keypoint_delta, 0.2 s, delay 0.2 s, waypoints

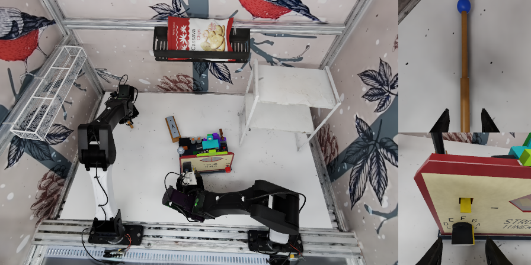R -36 838 336, -5 46 89, 99 -7 9, 48. L -366 873 655, -32 86 41, 79 0 61, 34. Camera 932, 0 84 54, 100 0 0

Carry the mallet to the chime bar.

R540520480517510502523490498 L500501500501500500501500500
